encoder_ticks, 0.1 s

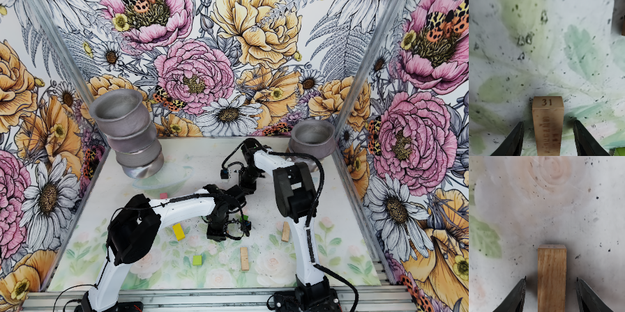R joints 15 131 100 -53 -17 -67, 430 -135 17, 3 31 -95, 99 -12 -1, 52. L joints -54 127 95 -59 0 44, 244 -35 16, 0 1 -100, -99 15 0, 53. Camera -121 -67 862, 66 -4 -75, -6 -100 0
2223,3542,3189,1447,1858,1287,52,1433,3494,3133,1380,2049,2553,53

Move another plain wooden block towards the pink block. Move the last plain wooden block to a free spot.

2224,3540,3191,1447,1858,1288,51,1433,3494,3133,1380,2049,2553,51
